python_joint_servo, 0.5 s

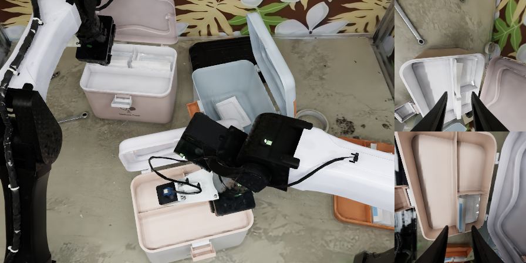R joints 62 86 77 -65 8 -41, 166 -29 179, 24 17 -96, 94 20 27, 42. L joints -11 131 134 -71 -1 -94, 515 210 174, 35 -4 -93, 93 -12 36, 42. Camera -98 16 789, 54 -2 -84, -3 -100 0
right.servo_j([1.082, 1.501, 1.346, -1.140, 0.136, -0.723])
right.gripper.move(0.042)
left.servo_j([-0.189, 2.285, 2.336, -1.234, -0.011, -1.641])
left.gripper.move(0.042)

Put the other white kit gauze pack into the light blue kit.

right.servo_j([1.076, 1.565, 1.351, -1.141, 0.156, -0.717])
